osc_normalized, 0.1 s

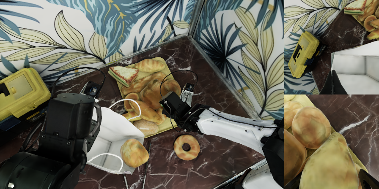R 368 -264 54, 48 -34 -81, -67 -73 -9, 86. L 376 93 338, 69 0 -72, -53 -67 -51, 2. Camera 159 1 774, 41 -19 -89, -43 -90 -1

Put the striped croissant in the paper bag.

[0.002, 0.000, 0.002, 0.000, 0.000, 0.000, -0.81, 0.000, 0.000, 0.000, 0.000, 0.000, 0.000, 1.00]
